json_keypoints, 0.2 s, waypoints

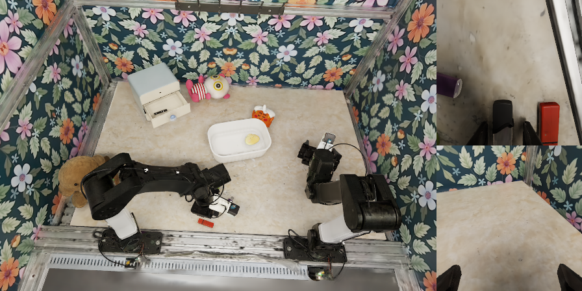R 354 -353 98, 90 -32 -31, -34 -94 1, 92. L 114 47 18, -11 -23 -97, -94 34 2, 34. Camera -197 30 944, 54 0 -84, 4 -100 2
{"right": {"points": [246.5, -314.4, 134.6, 372.8, -300.4, 97.5, 335.4, -405.6, 98.4]}, "left": {"points": [126.9, 74.3, 133.8, 89.0, 56.4, 18.2, 139.6, 38.2, 16.9]}}

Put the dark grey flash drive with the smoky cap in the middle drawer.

{"right": {"points": [246.6, -314.4, 134.7, 372.9, -300.5, 97.7, 335.4, -405.6, 98.6]}, "left": {"points": [127.5, 72.6, 130.4, 90.8, 54.1, 14.4, 142.2, 35.9, 13.9]}}
